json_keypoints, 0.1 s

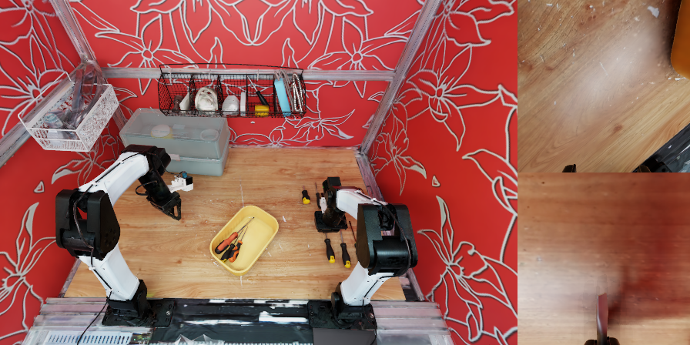R 280 -304 25, 7 -2 -100, 0 -100 2, 5. L 272 234 135, -21 -27 -94, -55 -76 34, 35. Camera -158 -47 850, 66 0 -75, 1 -100 1
{"right": {"points": [271.5, -301.4, 145.1, 279.7, -291.4, 25.1, 279.8, -316.3, 25.6]}, "left": {"points": [297.9, 266.2, 247.4, 257.2, 212.7, 144.2, 287.5, 254.6, 125.3]}}

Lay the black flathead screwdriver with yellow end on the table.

{"right": {"points": [268.9, -303.7, 132.6, 278.3, -294.2, 12.9, 278.4, -314.2, 13.0]}, "left": {"points": [297.8, 266.1, 247.3, 257.0, 212.8, 144.1, 287.2, 254.6, 125.2]}}
